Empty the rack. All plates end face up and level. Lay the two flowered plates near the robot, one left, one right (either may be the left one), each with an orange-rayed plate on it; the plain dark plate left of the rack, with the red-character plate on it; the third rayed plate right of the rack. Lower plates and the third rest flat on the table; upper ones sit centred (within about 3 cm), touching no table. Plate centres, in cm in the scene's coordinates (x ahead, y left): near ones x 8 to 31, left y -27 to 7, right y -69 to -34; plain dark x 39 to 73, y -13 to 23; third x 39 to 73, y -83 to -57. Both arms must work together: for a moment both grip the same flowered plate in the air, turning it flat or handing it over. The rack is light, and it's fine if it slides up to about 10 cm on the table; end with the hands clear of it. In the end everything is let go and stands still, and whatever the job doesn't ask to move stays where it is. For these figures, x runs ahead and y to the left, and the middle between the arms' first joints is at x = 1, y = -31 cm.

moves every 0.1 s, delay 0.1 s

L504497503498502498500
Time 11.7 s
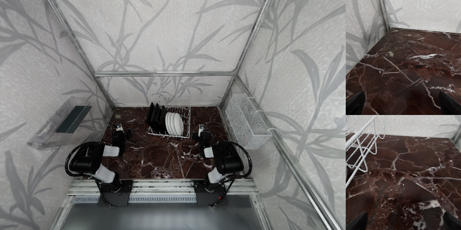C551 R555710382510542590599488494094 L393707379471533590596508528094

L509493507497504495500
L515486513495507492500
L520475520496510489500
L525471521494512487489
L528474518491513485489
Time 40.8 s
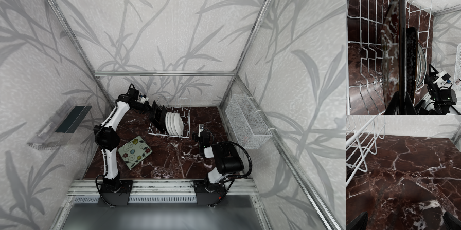C551 R555710382510542590599488495094 L463671399574562528565425494007

L504460499509504491495
L505464499508504492495
L507474497506504493495
L509481494505504494495
L509486494504504495495
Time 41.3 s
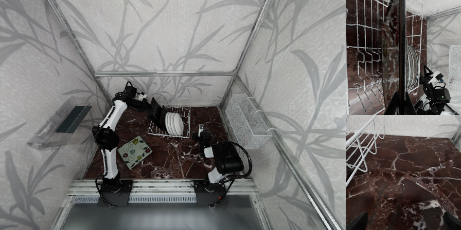C551 R555710382510542590599488495094 L462664400576557530562422491007

L507488495504503497495
L504491497503502498495
L502494498
L502499499
L501502500
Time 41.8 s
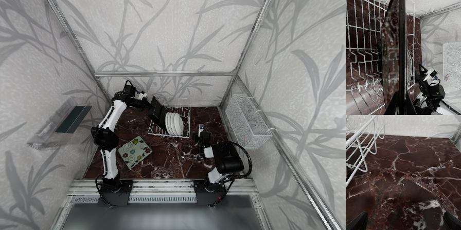C551 R555710382510542590599488495094 L463660399579553530559420487007

L501502500
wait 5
L494492500501499500495
L489483501503498500495
L481474497505497502495
L476465492507496503495
L470461486508496505495
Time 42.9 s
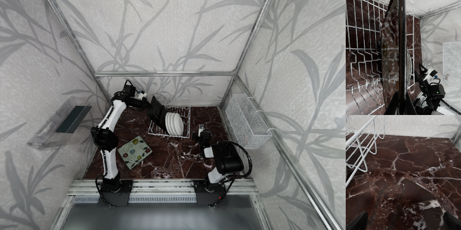C551 R555710382510542590599488495094 L462659399579553530559420485007

L467461480508495507495
L467465476507496510495
L468473475506496512495
L467480473506496515495
L464486471505495518495
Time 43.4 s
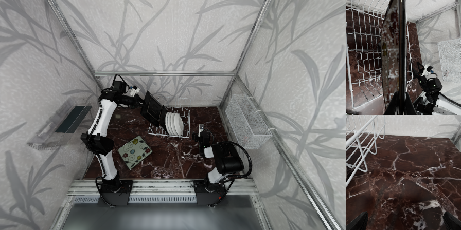C551 R555710382510542590599488495094 L455643390577553537562426476007

L469495480503495515495
L468499478504496519495
L467502476505497522495
L470506483504497520495
L471511482504499523495
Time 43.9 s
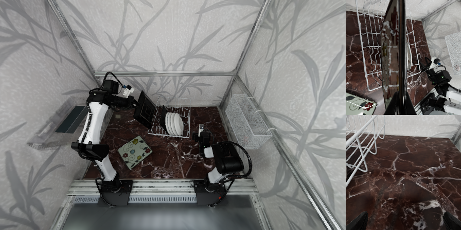C551 R555710382510542590599488495094 L447636379569560542572438469007

L474518482504501526495
R500491499501498499500 L476527483504503530495
R501481498502497498500 L478531484504505532495
R500467495504492495500 L483530486505507532495
R500456493505488493500 L484528490506508532495
